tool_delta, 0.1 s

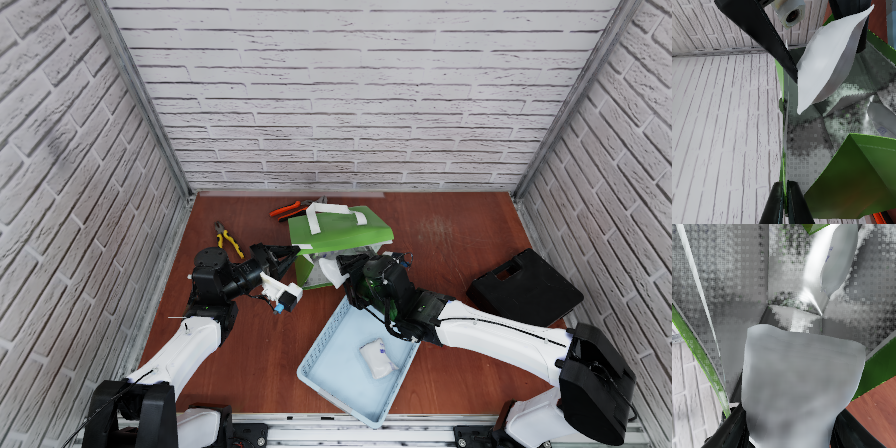R 21 682 418, -54 44 71, 21 89 -39, 49. L -91 641 439, 81 6 59, -7 100 -1, 2. Camera 886, 0 78 63, 100 -1 0

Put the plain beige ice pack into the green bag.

R502510514500498499477 L500500500500500500498
